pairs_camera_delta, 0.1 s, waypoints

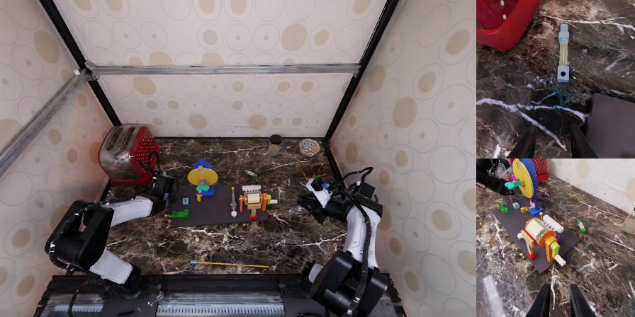R 231 148 760, -70 -14 70, 62 -60 50, 19. L -329 164 944, -26 2 96, 94 -22 26, 35. Camera 885, 0 -64 -77

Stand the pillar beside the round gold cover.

R: position x=+0 y=+0 z=+0 rotation rx=-0.1 ry=-0.2 rz=-0.1 grip=+1 | L: position x=-2 y=-26 z=+24 rotation rx=+4.7 ry=+2.5 rz=+0.6 grip=+1
